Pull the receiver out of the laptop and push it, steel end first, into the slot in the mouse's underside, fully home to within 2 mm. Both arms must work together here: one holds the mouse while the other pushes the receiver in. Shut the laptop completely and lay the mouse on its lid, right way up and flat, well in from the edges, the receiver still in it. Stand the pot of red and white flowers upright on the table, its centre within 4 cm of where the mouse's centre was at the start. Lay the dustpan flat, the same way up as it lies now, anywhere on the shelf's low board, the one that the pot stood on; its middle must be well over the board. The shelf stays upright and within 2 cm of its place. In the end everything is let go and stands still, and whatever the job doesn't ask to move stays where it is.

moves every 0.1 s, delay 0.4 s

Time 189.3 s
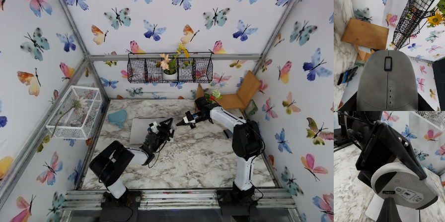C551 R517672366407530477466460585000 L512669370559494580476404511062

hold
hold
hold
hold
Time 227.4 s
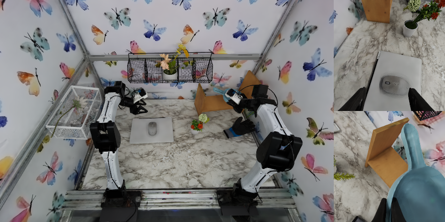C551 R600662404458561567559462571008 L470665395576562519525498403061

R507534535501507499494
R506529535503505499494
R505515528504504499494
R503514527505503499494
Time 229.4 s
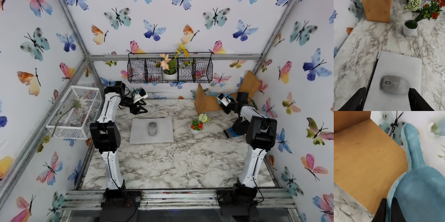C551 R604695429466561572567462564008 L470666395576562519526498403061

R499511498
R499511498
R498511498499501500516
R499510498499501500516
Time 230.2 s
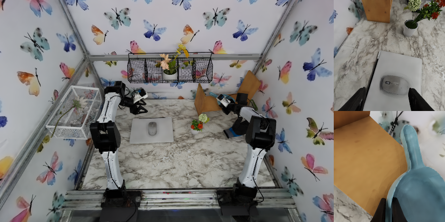C551 R604697430467560573567461563016 L470666395576562519526498403061

R500502499
R500502498
R500501498
R499501499
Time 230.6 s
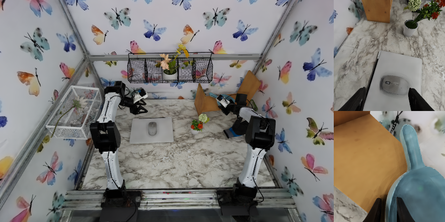C551 R603698430468560573567460563022 L470666395576562519526498403061

R500500499
hold
R500496498
R501492497
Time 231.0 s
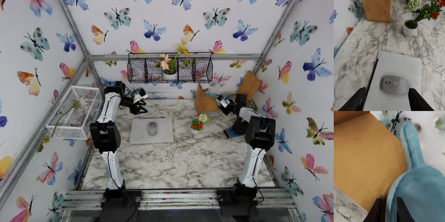C551 R604698430468561573567461563022 L470666395576562519526498403061

R503482491
R505471485
R509458471
R512444461
R516436454503499500500
R517434452504499500500
R513450459503498500500
R506466467502497500500
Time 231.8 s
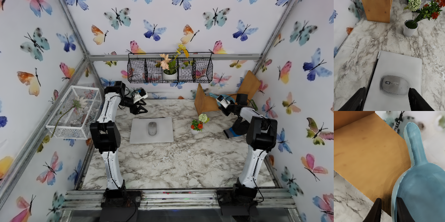C551 R604694423468564570568464564022 L470666395576562519526498403061

R501481480501496500500
R499490487500496500500
R500490492501497500500
R501488494502498500500
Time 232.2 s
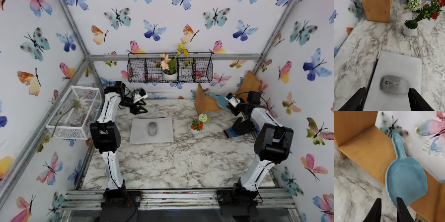C551 R609678413470561573569462561022 L470666395576562519526498403061

R501487495503498500500
R501487496504498500500
R501487496504498499500
R501488497503499499500
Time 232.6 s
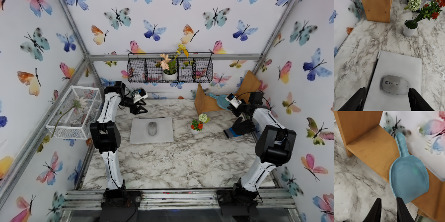C551 R609678410468563571569464563022 L470666395576562519526498403061

R500492499
R500498500
hold
hold
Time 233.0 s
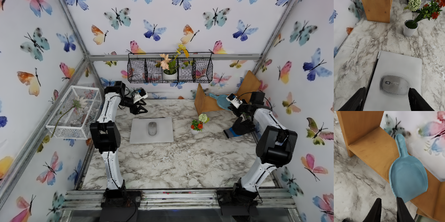C551 R609676409467562572568462563022 L470666395576562519526498403061

hold
hold
hold
hold
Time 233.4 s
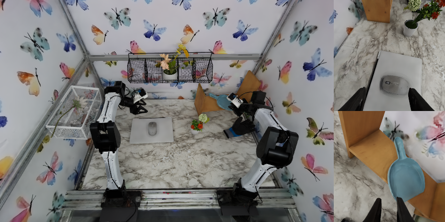C551 R609675408467561572567461563022 L470666395576562519526498403061

hold
hold
hold
hold
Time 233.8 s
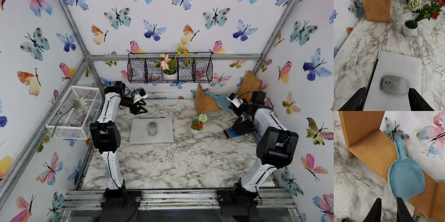C551 R609675408467561572567461563022 L470666395576562519526498403061

hold
hold
hold
hold
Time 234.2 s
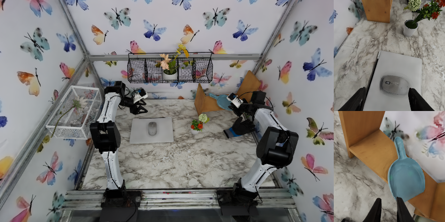C551 R609675408467561572567461563022 L470666395576562519526498403061

hold
hold
hold
hold
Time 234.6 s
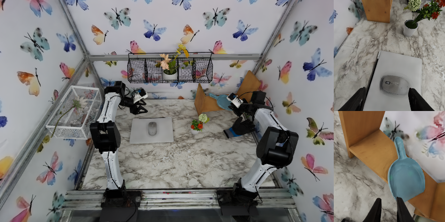C551 R609675408467561572567461563022 L470666395576562519526498403061

done
